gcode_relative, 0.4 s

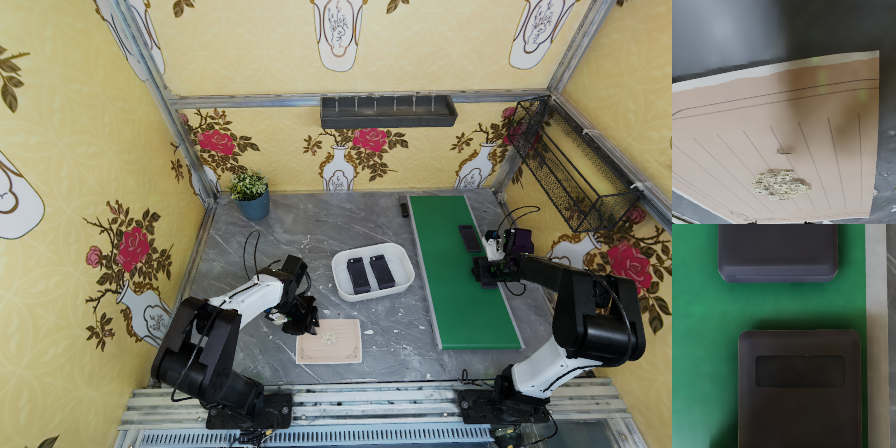R 361 -373 47, 47 -2 -88, -3 -100 1, 60. L 192 154 48, -12 -40 -91, 96 -28 -1, 19. Camera -119 85 871, 64 0 -77, -2 -100 -2

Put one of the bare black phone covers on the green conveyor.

T1 G91 G1 X0.1 Y-0.4 Z9.2 A0.0 B0.0 C0.0 S61.6
T2 G91 G1 X0.0 Y0.0 Z0.0 A0.0 B0.0 C0.0 S20.1
